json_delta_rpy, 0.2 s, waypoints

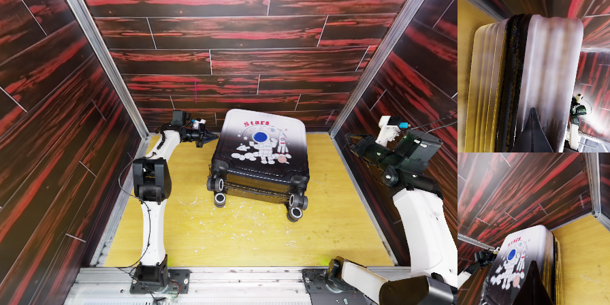R 379 -351 352, 93 24 -27, 2 -78 -63, 0. L 550 122 180, 21 -92 -33, 7 -32 94, 0. Camera -46 58 797, 63 0 -78, 0 -100 -1

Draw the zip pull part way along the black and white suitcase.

{"right": {"position": {"x": 1.0, "y": -0.8, "z": -3.3}, "rotation": {"roll": 0.4, "pitch": 0.6, "yaw": 0.6}}, "left": {"position": {"x": -11.8, "y": 30.8, "z": -19.9}, "rotation": {"roll": 2.0, "pitch": -1.8, "yaw": 0.4}}}
